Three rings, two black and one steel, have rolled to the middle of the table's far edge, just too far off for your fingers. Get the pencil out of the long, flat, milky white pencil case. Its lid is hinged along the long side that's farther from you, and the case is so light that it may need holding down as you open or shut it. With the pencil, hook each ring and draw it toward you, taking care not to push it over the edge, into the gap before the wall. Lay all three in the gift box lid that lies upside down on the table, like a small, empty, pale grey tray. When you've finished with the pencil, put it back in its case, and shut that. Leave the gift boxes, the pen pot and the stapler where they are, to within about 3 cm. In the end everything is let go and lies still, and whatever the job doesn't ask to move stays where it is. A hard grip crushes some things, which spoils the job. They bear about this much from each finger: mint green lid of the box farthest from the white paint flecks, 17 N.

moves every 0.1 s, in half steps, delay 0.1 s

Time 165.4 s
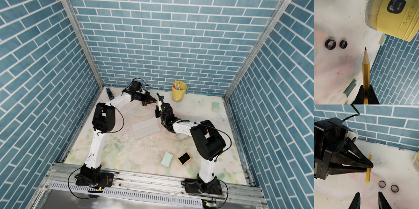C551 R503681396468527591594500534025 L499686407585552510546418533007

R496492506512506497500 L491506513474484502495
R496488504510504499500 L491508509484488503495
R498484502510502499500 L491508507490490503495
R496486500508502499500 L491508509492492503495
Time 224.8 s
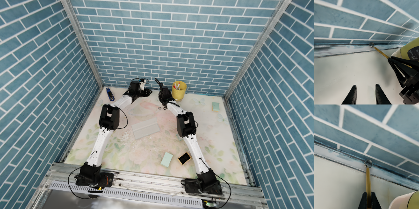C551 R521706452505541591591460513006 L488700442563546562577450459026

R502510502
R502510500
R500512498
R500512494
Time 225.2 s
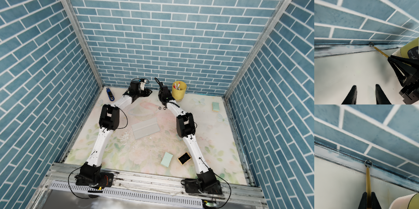C551 R520705453505542590591460513006 L488700442563546562577450459026

R500512494
R500512494
R498512494
R500512496
R500512496
R500510496
R500510496
R500510496
R500510496
R500510496
R502510496
R502502500505506510495
R502496504514514519495
R503502508518518527495
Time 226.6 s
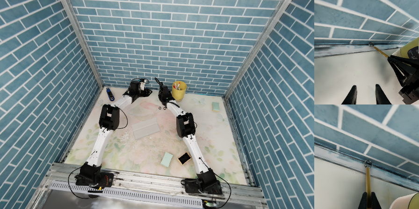C551 R521706453506541591592462511006 L488700442563546562577450459026

R503504512518520529495
R505504512516518525495
R505508514518516523495
R505510516520516522495
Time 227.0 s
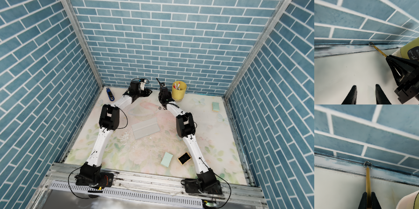C551 R521706454508537592596472503006 L488700442563546562577450459026

R507510513520516520495
R507510511515512515495
R505508510513508509495
R505506510510506503495
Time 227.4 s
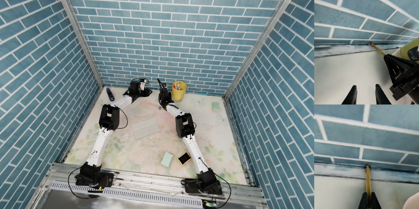C551 R522708455510532594598482495006 L488700442563546562577450459026

R505504510508504501495
R505502508506504500495
R502500506
R500500506
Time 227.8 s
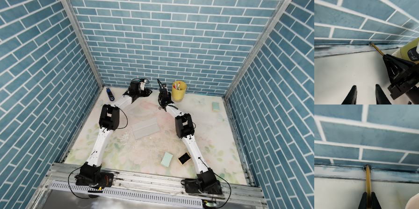C551 R522708455512530595598483493006 L488700442563546562577450459026

R500500506
R500500506
R498500504
R500500504
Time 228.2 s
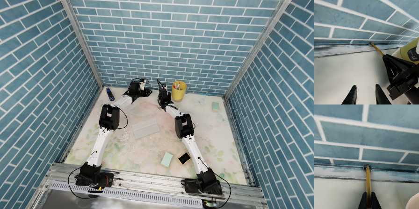C551 R521708455513529595598482492006 L488700442563546562577450459026

R500500504
R500500504
R500500504
R500500504
R500500504
R500500504
R500496506506498502509
R499494508508498501500
R499492510510498501500
R499488512512498501500
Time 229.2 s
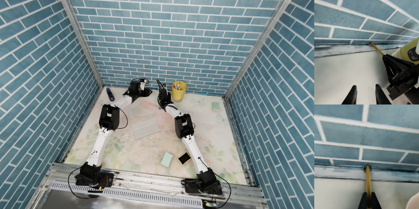C551 R521708455513529595598482492007 L488700442563546562577450459026

R499484514512498499500
R499480516514496499500
R499476518516496501500
R501474518516494501500
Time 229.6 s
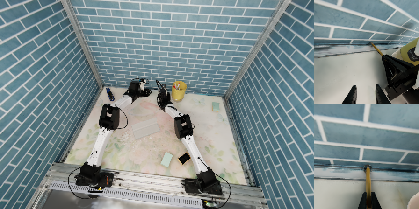C551 R521709455515527595598482490007 L488700442563546562577450459026

R502468520518494501500
R502466522520494502500
R500462524522494502500
R502462524522494502500
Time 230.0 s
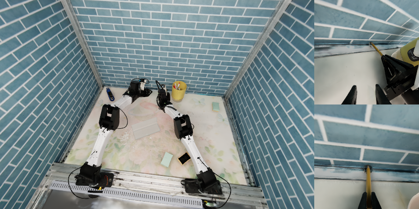C551 R520709456515526595597480490007 L488700442563546562577450459026

R504462524520494502500
R508462523518492505500
R508460523518492505500
R508462521516492505500
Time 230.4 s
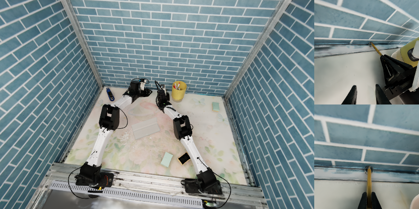C551 R519709456516524596597479489007 L488700442563546562577450459026

R508462521516492505500
R508460521516492505500
R508462521516492505500
R508462521516492505500
R508462521517492507500
R508460521517492507500
R508462521517492507500
R508462521517492507500
R508462521517492507500
R500500500500500500500
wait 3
R504490498498498504490
R506482496497498510494
R508470495495494506495
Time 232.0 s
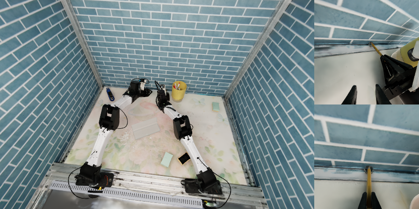C551 R519709456517524596597480488007 L488700442563546562577450459026

R505458494488490501495
R503452488481484489495
R503446482474480482495
R500448476470478474495
